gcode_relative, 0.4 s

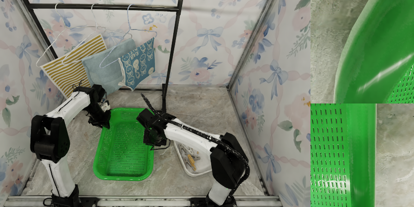R 257 -37 120, 22 15 -96, -4 -99 -16, 17. L 348 206 107, -8 -22 -97, -4 -97 22, 16. Camera -127 -46 882, 63 0 -77, 0 -100 1

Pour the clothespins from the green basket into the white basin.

T1 G91 G1 X0.9 Y0.3 Z-12.9 A0.0 B0.0 C0.0 S0.0
T2 G91 G1 X-0.5 Y0.7 Z-12.6 A0.1 B0.0 C-0.3 S0.0
